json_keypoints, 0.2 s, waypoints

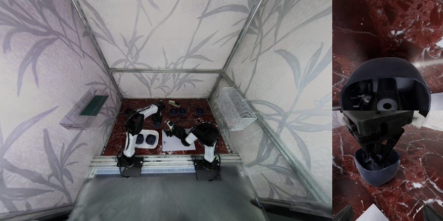R 300 19 66, 64 71 -31, 74 -67 -1, 80. L 360 119 59, 3 4 -100, -16 -99 -5, 25. Camera -140 32 867, 63 0 -78, 3 -100 2
{"right": {"points": [223.4, -65.4, 103.6, 262.9, 52.8, 66.8, 336.8, -14.4, 65.9]}, "left": {"points": [355.9, 113.7, 179.0, 356.0, 96.4, 58.1, 363.2, 140.8, 60.2]}}

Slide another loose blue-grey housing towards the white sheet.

{"right": {"points": [224.3, -60.8, 101.9, 260.1, 58.1, 64.2, 335.8, -5.8, 64.5]}, "left": {"points": [348.8, 103.4, 193.5, 344.5, 84.1, 73.6, 367.3, 114.5, 73.9]}}
